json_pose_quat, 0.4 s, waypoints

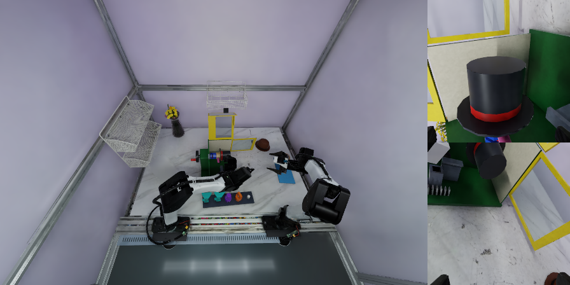R 295 -271 179, 46 79 -41, 85 -26 45, 79. L 300 -19 156, 91 4 -42, -42 1 -91, 93. Camera -126 80 892, 62 -2 -78, -2 -100 1
{"right": {"position": [0.295, -0.271, 0.179], "rotation": [0.141, -0.596, -0.593, -0.523], "gripper": 0.079}, "left": {"position": [0.300, -0.019, 0.156], "rotation": [0.394, -0.600, 0.592, -0.367], "gripper": 0.093}}

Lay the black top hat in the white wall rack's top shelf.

{"right": {"position": [0.294, -0.271, 0.179], "rotation": [0.141, -0.597, -0.593, -0.522], "gripper": 0.080}, "left": {"position": [0.379, -0.011, 0.120], "rotation": [0.386, -0.603, 0.589, -0.374], "gripper": 0.094}}
